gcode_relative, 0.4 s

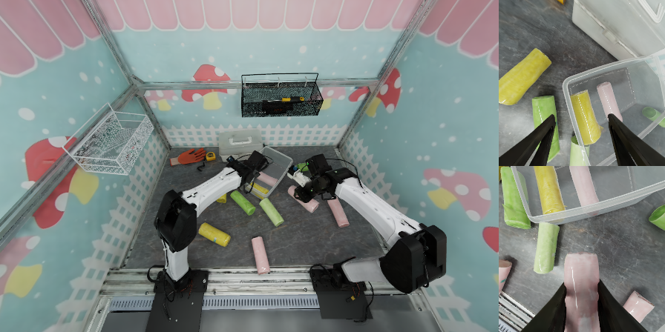R 307 -180 146, 28 25 -93, 63 -77 -2, 37. L 398 57 139, 54 5 -84, 57 -76 32, 73. Camera -54 42 797, 62 -1 -78, -1 -100 0

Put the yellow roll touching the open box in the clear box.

T1 G91 G1 X44.0 Y12.3 Z10.6 A-2.2 B-3.1 C4.2 S23.8
T2 G91 G1 X-8.8 Y26.7 Z-1.4 A1.0 B-0.2 C-6.9 S78.3
